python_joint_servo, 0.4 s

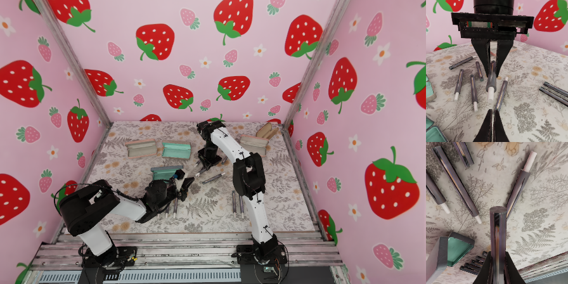R joints 29 128 118 -84 -10 75, 356 -81 106, -12 14 -98, -73 -68 0, 14. L joints -49 99 26 62 -1 0, 283 -10 112, 66 -72 -19, -74 -68 1, 3. Camera -148 -78 893, 65 -3 -76, -2 -100 3
right.servo_j([0.504, 2.226, 2.067, -1.462, -0.177, 1.301])
right.gripper.move(0.014)
left.servo_j([-0.848, 1.730, 0.453, 1.088, -0.010, -0.004])
left.gripper.move(0.003)

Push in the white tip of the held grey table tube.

right.servo_j([0.505, 2.234, 2.067, -1.458, -0.168, 1.301])
right.gripper.move(0.000)
left.servo_j([-0.852, 1.735, 0.457, 1.099, -0.021, -0.002])
